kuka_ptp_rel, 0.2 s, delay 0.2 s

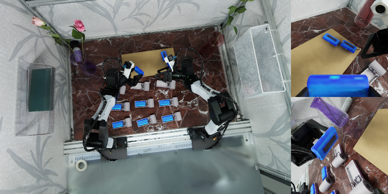R joints 17 110 58 25 -56 30, 396 -38 148, 23 94 -26, 54 -34 -77, 74. L joints -14 99 55 13 40 3, 414 89 164, 48 -79 -39, -75 -60 29, 68. Camera 108 72 1103, 16 -2 -99, -11 -99 0

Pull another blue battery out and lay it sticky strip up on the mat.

R: PTP_REL {A1 -1.73, A2 -0.21, A3 -0.62, A4 4.10, A5 -1.99, A6 11.32}
R: GRIP(74.5)
L: PTP_REL {A1 -1.71, A2 5.42, A3 -0.45, A4 14.68, A5 1.36, A6 -4.45}
L: GRIP(54.9)
